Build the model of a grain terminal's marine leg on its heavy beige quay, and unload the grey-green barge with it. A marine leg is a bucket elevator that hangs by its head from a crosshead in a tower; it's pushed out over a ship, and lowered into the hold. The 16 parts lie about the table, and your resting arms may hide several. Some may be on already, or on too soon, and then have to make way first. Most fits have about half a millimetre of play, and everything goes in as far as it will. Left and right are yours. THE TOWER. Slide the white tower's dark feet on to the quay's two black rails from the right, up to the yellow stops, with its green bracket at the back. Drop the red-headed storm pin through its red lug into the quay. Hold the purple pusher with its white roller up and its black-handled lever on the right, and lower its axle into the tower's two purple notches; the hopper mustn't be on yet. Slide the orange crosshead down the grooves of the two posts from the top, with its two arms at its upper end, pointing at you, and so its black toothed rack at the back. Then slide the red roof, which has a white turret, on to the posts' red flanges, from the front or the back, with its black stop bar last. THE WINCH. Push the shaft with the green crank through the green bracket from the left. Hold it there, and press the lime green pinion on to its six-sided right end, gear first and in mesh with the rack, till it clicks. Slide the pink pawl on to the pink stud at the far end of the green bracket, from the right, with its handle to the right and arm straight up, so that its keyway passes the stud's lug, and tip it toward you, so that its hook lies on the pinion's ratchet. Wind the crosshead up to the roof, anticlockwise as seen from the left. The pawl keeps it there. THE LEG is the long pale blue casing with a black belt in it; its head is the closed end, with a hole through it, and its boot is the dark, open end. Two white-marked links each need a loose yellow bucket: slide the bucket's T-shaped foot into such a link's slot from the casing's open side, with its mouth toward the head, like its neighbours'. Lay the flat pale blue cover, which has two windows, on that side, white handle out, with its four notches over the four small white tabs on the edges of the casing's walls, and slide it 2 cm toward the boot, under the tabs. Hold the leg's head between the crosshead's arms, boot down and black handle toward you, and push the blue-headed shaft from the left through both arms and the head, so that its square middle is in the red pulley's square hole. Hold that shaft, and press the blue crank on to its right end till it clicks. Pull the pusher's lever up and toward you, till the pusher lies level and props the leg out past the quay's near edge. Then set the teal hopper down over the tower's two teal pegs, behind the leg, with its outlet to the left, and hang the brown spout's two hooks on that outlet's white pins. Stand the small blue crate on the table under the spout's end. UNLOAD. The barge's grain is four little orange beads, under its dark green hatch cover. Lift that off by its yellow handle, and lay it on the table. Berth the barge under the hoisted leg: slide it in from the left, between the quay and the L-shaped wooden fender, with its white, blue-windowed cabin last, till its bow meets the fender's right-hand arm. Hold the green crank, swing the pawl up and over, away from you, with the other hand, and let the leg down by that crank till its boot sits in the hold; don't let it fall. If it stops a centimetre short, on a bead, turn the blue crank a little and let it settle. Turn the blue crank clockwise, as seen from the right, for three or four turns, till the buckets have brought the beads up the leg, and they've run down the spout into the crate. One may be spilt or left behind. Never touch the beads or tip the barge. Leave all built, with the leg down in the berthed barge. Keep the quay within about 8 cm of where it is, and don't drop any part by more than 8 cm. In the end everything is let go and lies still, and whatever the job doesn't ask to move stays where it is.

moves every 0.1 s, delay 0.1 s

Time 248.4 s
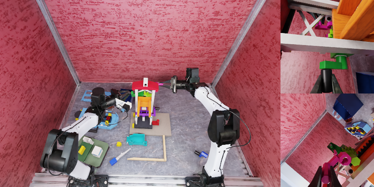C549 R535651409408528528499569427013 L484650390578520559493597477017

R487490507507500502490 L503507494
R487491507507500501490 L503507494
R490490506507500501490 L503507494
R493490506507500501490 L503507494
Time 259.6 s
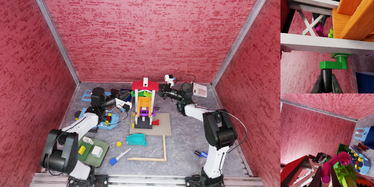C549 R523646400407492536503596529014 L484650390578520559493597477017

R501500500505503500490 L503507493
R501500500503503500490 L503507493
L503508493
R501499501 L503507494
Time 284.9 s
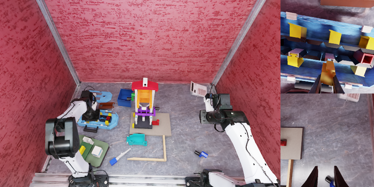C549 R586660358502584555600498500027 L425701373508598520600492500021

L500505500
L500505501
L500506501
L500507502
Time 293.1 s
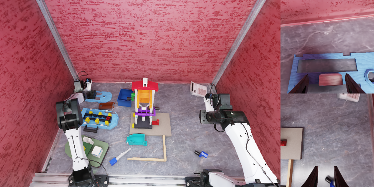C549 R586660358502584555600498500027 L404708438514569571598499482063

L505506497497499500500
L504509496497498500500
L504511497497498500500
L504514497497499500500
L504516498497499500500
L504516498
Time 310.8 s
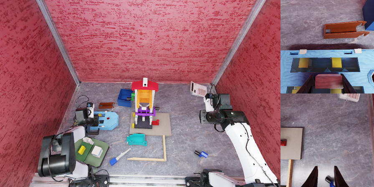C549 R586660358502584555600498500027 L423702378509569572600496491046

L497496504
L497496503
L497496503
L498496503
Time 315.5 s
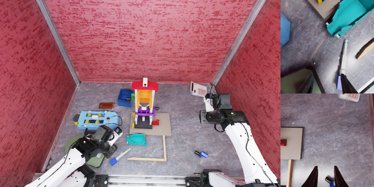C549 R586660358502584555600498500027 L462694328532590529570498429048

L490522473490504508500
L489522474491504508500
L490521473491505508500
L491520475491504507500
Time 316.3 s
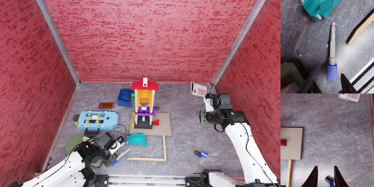C549 R586660358502584555600498500027 L462700319528594518563496422048

L490515482493503506500
L491514483494503506500
L491513485494501506500
L490512487495500505500
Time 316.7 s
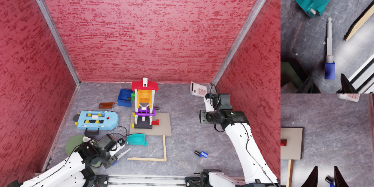C549 R586660358502584555600498500027 L462701317527595516561496421048

L490511489495500505500
L490510490495500505500
L490510490495500505500
L491509491496500505500
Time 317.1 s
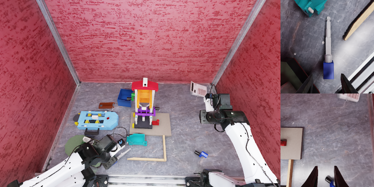C549 R586660358502584555600498500027 L462701316527595515560496420048

L492509492496500504500
L494506494497500503500
L497503497
L499501499
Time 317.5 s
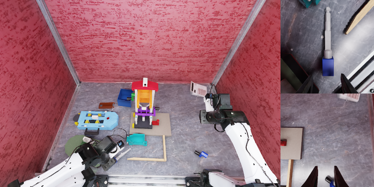C549 R586660358502584555600498500027 L460703314524596513561495421048

hold
hold
hold
hold
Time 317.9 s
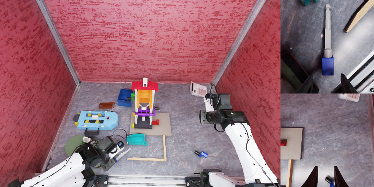C549 R586660358502584555600498500027 L460704314523597512561495421048

L503508501
L505515502500501500500
L505516503
L508514506
L511509509503501496500
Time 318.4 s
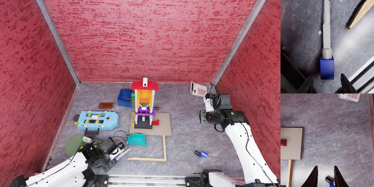C549 R586660358502584555600498500027 L459709313521597509561495421048

L511508509503501496500
L510507508503501497500
L508503507503501497500
L507501506503501497500
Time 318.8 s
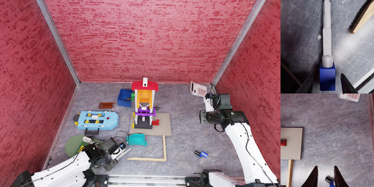C549 R586660358502584555600498500027 L461712314521597510560495421048

L506502504503501497500
L505504504502501498500
L504506503
L504506504
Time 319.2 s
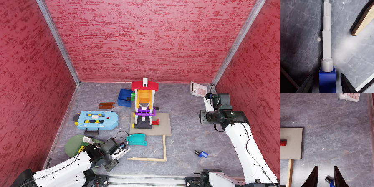C549 R586660358502584555600498500027 L461713315522597510560495420048

L504504503
L504502503
L505499504502501498500
L504499503
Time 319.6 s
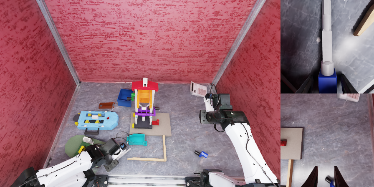C549 R586660358502584555600498500027 L461715315522597510560495420048

L503499503
L503499502
L503499502
L502500501
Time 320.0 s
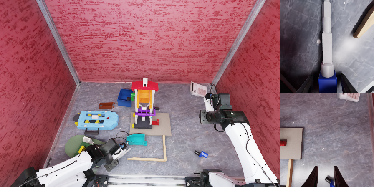C549 R586660358502584555600498500027 L462715315522597511560495420048

hold
hold
hold
hold
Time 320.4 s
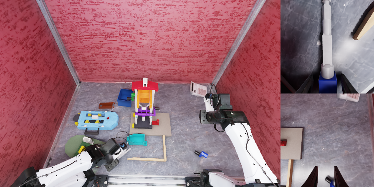C549 R586660358502584555600498500027 L462715316523597511560495420048

L500500500500500500460
L500500500500500500460
L500500500500500500473
L500499500500500500478
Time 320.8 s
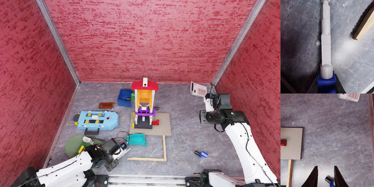C549 R586660358502584555600498500027 L462715316523597511560495420024

L500500500500500500478
L500500500500500500478
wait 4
L499484499
L498469498
L492450490503500503490
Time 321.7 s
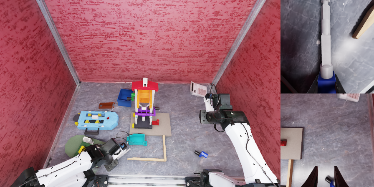C549 R586660358502584555600498500027 L462714315523597511560495420024

L487439482505501505490
L479444482504498507490
L471455488501492510490
L475477510497486509490
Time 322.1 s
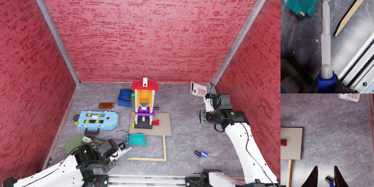C549 R586660358502584555600498500027 L462695311527595517555500416024

L485493526496484505490
L495503539495484501490
L504500531498492498490
L513498535502495495490
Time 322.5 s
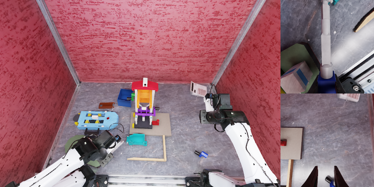C549 R586660358502584555600498500027 L455695317514598514570501429024

L516497542504495493490
L516499550505491493490
L514498544505492494490
L515499545505493494490
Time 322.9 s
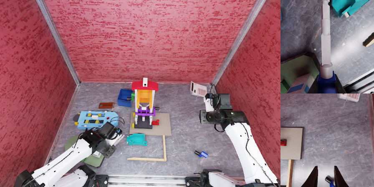C549 R586660358502584555600498500027 L457698327513598513575498434024

L515498548506492494490
L515500555506490494490
L513499546505491495490
L512499547506490495490
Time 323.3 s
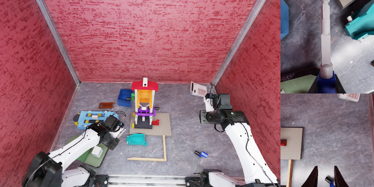C549 R586660358502584555600498500027 L459702337513598514580498440024

L512499549505489495490
L512502554505487495490
L509501546505488495490
L508500542505489495490
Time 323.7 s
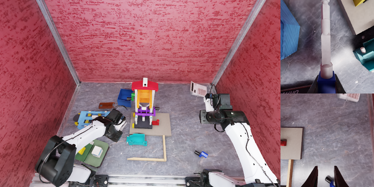C549 R586660358502584555600498500027 L462705349513598516584497446024

L507499540504489496490
L507500540504490496490
L506500538503490497490
L504504530503491497490
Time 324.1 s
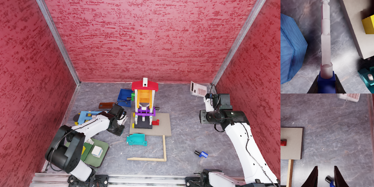C549 R586660358502584555600498500027 L464707358514597518588496453024

L503507525503493497490
L501508520503494498490
L501508516503495498490
L500507513503495498490
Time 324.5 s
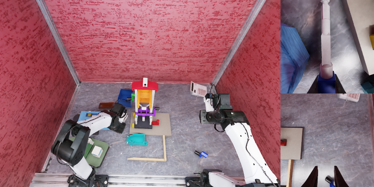C549 R586660358502584555600498500027 L465710362514597519590496456024

L499507511502496498490
L498509508501496499490
L497510505500496500490
L496511504500496500490
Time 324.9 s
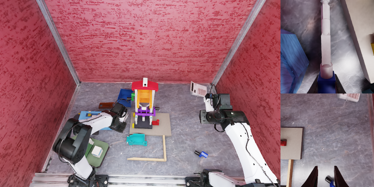C549 R586660358502584555600498500027 L466711364515597521590496457024

L496511504500497499490
L497508504500497499490
L497506504500497499490
L497504504500497500490
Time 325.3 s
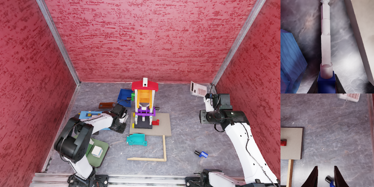C549 R586660358502584555600498500027 L466713364515597521590495457024

L497504504
L496504503500497500490
L497504503500497500490
L497503503
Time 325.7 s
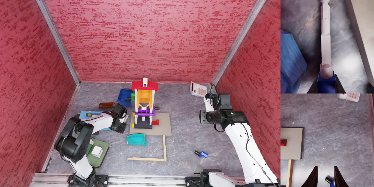C549 R586660358502584555600498500027 L466714364515597521590495458024

L498502502
hold
hold
hold
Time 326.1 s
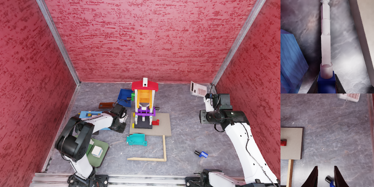C549 R586660358502584555600498500027 L465715365515597522591495459024

hold
L500500500500500500524
L499500500500500500524
L499500500500500500521
hold
